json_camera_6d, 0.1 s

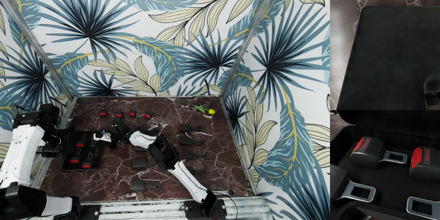R -378 204 888, -91 40 11, -28 -78 56, 0. L -471 176 704, -17 60 78, -5 -80 60, 80. Camera 894, 4 -61 -79
{"right": {"position": [-0.378, 0.204, 0.888], "rotation": [-0.313, -0.478, -0.821, -0.278, -0.780, 0.560], "gripper": 0.000}, "left": {"position": [-0.471, 0.176, 0.704], "rotation": [-0.984, -0.066, -0.166, -0.047, -0.800, 0.598], "gripper": 0.080}}

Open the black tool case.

{"right": {"position": [-0.375, 0.214, 0.900], "rotation": [-0.361, -0.486, -0.796, -0.263, -0.765, 0.587], "gripper": 0.000}, "left": {"position": [-0.538, 0.163, 0.690], "rotation": [-0.890, -0.260, -0.376, -0.026, -0.793, 0.609], "gripper": 0.077}}
